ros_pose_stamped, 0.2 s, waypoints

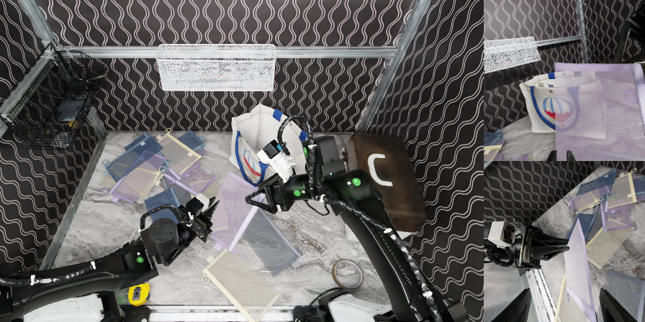R 227 -95 324, 21 82 -53, 77 -47 -43, 70. L 245 18 242, 80 -59 -10, -59 -79 -18, 11. Camera -129 -55 885, 63 0 -78, 0 -100 0
right_pose: {position: {x: 0.2266, y: -0.0949, z: 0.3237}, orientation: {x: -0.807, y: -0.337, z: -0.291, w: 0.388}}
right_gripper: {position: 0.0696}
left_pose: {position: {x: 0.2448, y: 0.0184, z: 0.2422}, orientation: {x: 0.682, y: -0.291, z: 0.654, w: 0.150}}
left_gripper: {position: 0.0108}

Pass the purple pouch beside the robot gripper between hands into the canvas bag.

right_pose: {position: {x: 0.2483, y: -0.0594, z: 0.2989}, orientation: {x: -0.809, y: -0.328, z: -0.307, w: 0.379}}
right_gripper: {position: 0.0000}
left_pose: {position: {x: 0.2448, y: 0.0184, z: 0.2421}, orientation: {x: 0.685, y: -0.291, z: 0.651, w: 0.148}}
left_gripper: {position: 0.0000}
